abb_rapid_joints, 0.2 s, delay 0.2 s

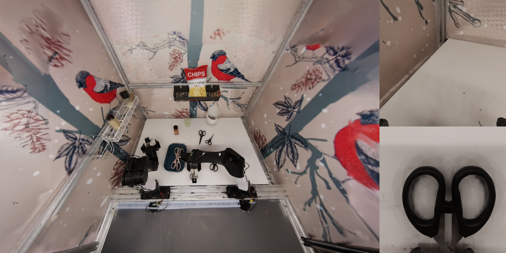R joints 66 117 81 -56 1 -115, 157 27 19, -1 -4 -100, 1 100 -4, 32. L joints 7 88 13 63 -19 -4, 354 396 117, 88 43 -20, 43 -90 -3, 86. Camera -120 59 894, 64 0 -77, -1 -100 -1
T_ROB_R: MoveAbsJ [66.0,117.3,81.3,-56.3,1.0,-115.1], vmax, fine, tool0;
T_ROB_R: g_MoveTo 32.5;
T_ROB_L: MoveAbsJ [6.9,87.8,13.3,62.7,-18.8,-3.5], vmax, fine, tool0;
T_ROB_L: g_MoveTo 86.2;

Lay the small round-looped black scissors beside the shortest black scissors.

T_ROB_R: MoveAbsJ [57.1,112.9,90.4,-68.1,0.5,-87.9], vmax, fine, tool0;
T_ROB_R: g_MoveTo 32.4;
